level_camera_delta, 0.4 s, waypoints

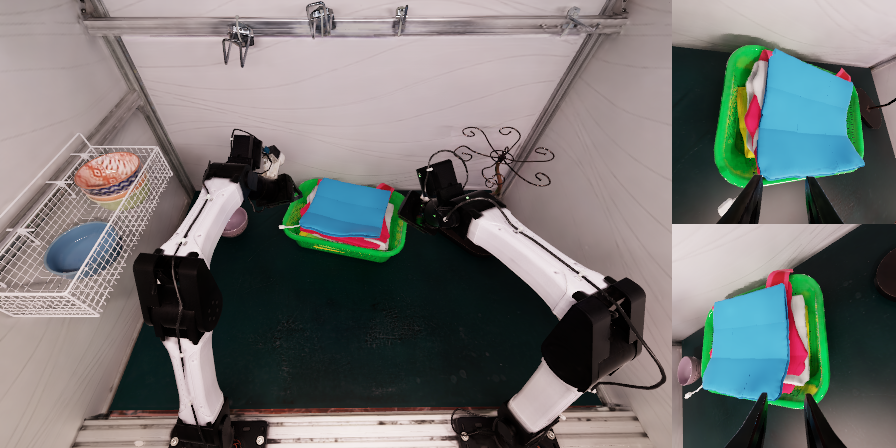R 183 568 512, -20 74 64, 85 45 -26, 32. L -115 564 572, 50 71 50, 86 -47 -20, 33. Camera 793, 0 77 64, 100 0 0

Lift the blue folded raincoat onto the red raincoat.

R507504489497500499499 L494509493499500500501
